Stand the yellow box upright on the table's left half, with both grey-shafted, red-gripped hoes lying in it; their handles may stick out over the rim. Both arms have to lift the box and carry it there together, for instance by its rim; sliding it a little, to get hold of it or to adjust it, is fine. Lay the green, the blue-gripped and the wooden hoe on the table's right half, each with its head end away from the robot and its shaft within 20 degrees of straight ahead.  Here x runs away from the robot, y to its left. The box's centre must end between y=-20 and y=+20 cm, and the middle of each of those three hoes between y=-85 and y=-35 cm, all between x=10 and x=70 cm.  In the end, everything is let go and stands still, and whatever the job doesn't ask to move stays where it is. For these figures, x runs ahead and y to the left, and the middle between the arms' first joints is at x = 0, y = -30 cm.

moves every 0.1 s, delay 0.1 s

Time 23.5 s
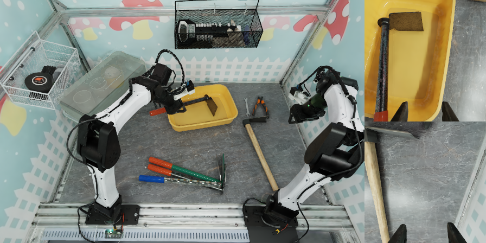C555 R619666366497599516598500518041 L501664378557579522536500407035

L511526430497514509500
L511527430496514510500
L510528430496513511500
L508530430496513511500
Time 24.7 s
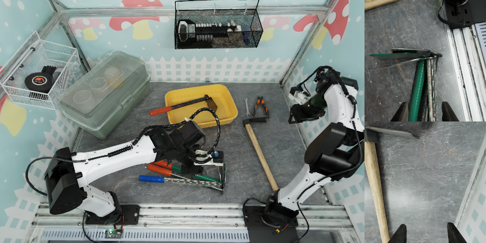C555 R619666366497599516598500518041 L521667310559581492485500401035

L486526503500495513500
L485525505501495512500
L485525505501496512500
L485525504501496512500
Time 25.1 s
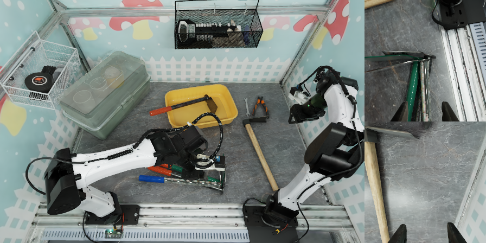C555 R619666366497599516598500518041 L521668309558581492486500401035

L486523503500497511500
L489519502500498510500
L492514501499499507500
L495509500499500504500
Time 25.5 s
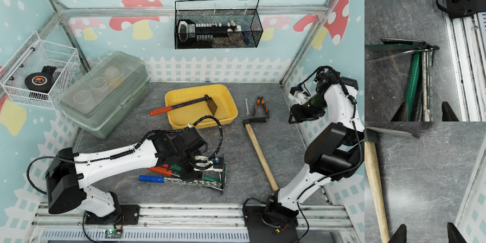C555 R619666366497599516598500518041 L518672309552585494488500401035

L498503499
hold
hold
hold
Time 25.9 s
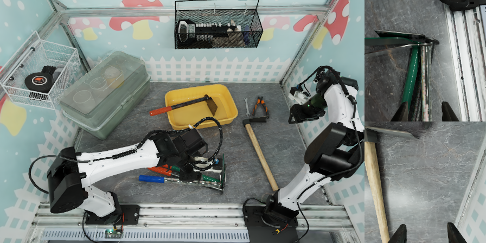C555 R619666366497599516598500518041 L517674309549587494489500401035

L510510500501500498500
L518520501501500497500
L524533499501501497500
L528537498501500497500
L524530498502500496500
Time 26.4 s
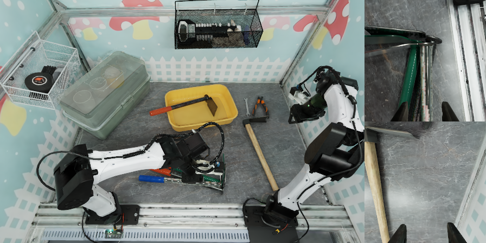C555 R619666366497599516598500518041 L520683309547588493488498401035

L520521501502499495500
L516514503503499494500
L514513503502499495500
L511516501501500496500
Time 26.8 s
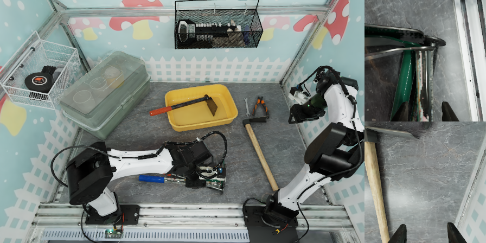C555 R619666366497599516598500518041 L523693308548588493488499401035

L509518500501500498500
L507512499
L508503500501500497500
L508497500501500496500
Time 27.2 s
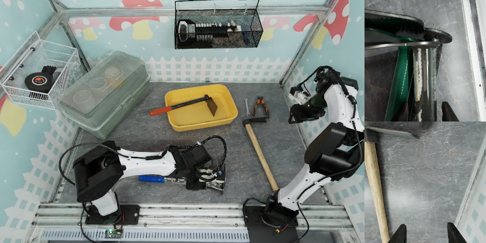C555 R619666366497599516598500518041 L523698308547588493488498401035

L508496500501500497500
L506497499
L506497499
L505498499
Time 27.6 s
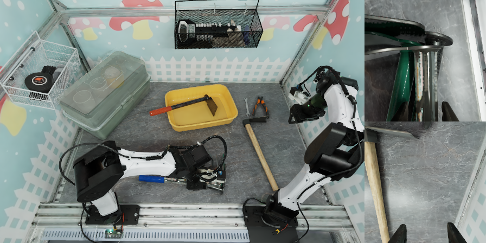C555 R619666366497599516598500518041 L524698308548587493488499401035

L504498500
L502499501
hold
hold
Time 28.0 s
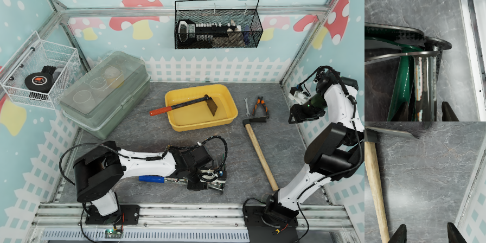C555 R619666366497599516598500518041 L525698308549587494488499401035

hold
L500500500500500500465
L500500500500500500465
L498497503500500501482
L495493506500500501481
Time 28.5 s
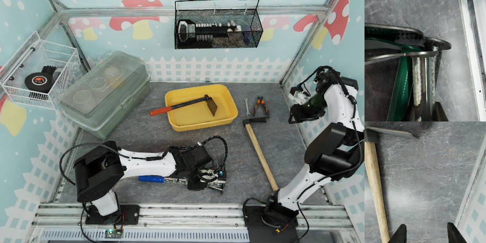C555 R619666366497599516598500518041 L525698308549587493488499401020

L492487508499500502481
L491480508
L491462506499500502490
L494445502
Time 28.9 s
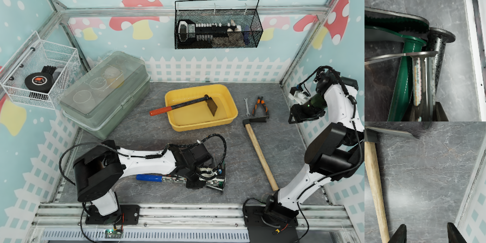C555 R619666366497599516598500518041 L522697310545589492490497401020

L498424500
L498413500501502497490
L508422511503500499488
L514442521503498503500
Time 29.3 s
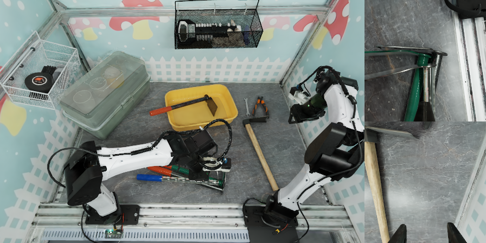C555 R619666366497599516598500518041 L526675312550586495490500400000

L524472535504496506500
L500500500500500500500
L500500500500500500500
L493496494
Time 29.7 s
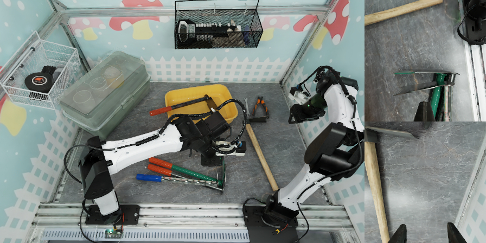C555 R619666366497599516598500518041 L531667317549587498493502400000

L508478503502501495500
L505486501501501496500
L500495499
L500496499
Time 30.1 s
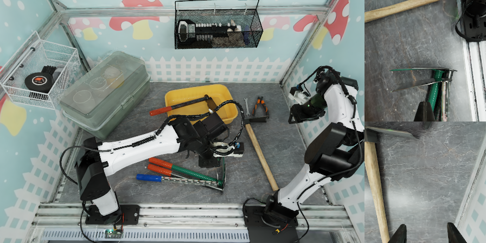C555 R619666366497599516598500518041 L533663318552585500493504400000

L500496499
L487499498499501497514
L475503498498501495508
L455509496495502494511
L444508497495503492500
L441508496494504491512
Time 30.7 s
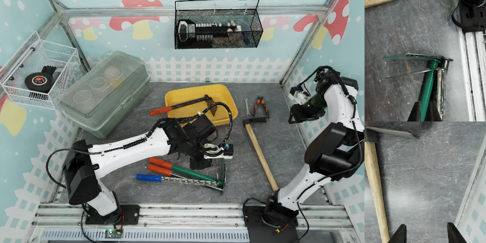C555 R619666366497599516598500518041 L521667318554584496494498400013

L442510492494505490508
L443513489492507490514
L442515486491508490511
L442514484491508491507
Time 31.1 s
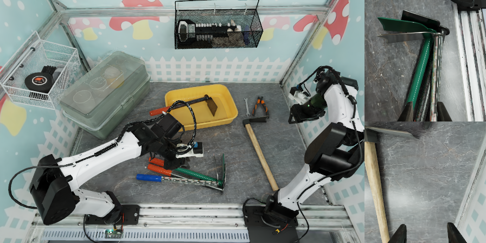C555 R619666366497599516598500518041 L503671319559580491496492400028

L441514481492509492500
L449511482494509491500
L456509484496510491500
L474505483497510492500
